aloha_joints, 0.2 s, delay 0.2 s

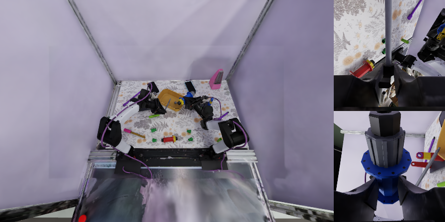R joints 17 88 25 73 -18 94, 351 -103 238, 80 58 16, 12 10 -99, 34. L joints -22 90 65 -29 40 -48, 280 49 175, 17 -77 -61, 12 -60 79, 21. Camera -174 11 958, 51 2 -86, 1 -100 -2
[-0.390, 1.565, 1.129, -0.509, 0.704, -0.843, 0.24, 0.297, 1.531, 0.435, 1.267, -0.318, 1.640, 0.39]

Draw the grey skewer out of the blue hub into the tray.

[-0.512, 1.702, 1.262, -0.377, 0.340, -1.105, 0.00, 0.297, 1.532, 0.435, 1.267, -0.318, 1.640, 0.00]
